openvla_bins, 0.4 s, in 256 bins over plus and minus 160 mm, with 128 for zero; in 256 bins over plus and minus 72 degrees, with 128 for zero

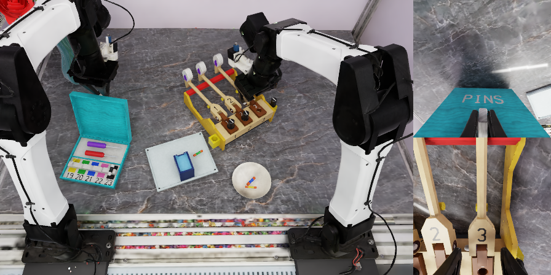R 123 -120 799, -12 37 92, 83 -48 30, 44. L -274 -118 743, -3 58 81, 98 16 -8, 10. Camera 709, 1 -51 -86

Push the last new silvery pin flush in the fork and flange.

129 132 131 127 129 128 123 119 166 93 139 129 128 20
